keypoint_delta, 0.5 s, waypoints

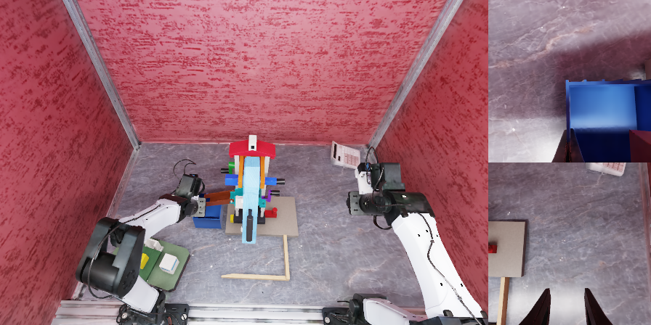R 351 673 404, 1 85 52, 100 0 -2, 33. L -179 832 480, 3 87 50, 100 -1 -4, 2. Camera 898, 0 76 65, 100 -1 0

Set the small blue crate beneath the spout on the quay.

R500500500504500500495500500 L501500506494501501503501500
